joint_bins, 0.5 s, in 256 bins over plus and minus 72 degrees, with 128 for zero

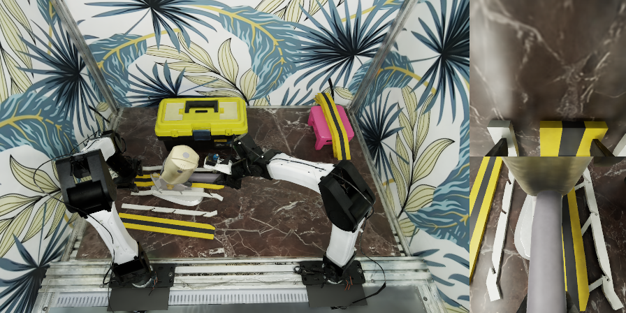R joints 41 106 72 -17 -30 -33, 291 69 109, 6 73 -68, 100 -9 -1, 25. L joints 18 112 75 -55 10 -69, 330 381 19, -1 -19 -98, 100 -6 1, 66. Camera -140 24 891, 56 -2 -83, -2 -100 1

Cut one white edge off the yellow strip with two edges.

130 132 132 126 128 127 0 128 128 128 128 128 128 195
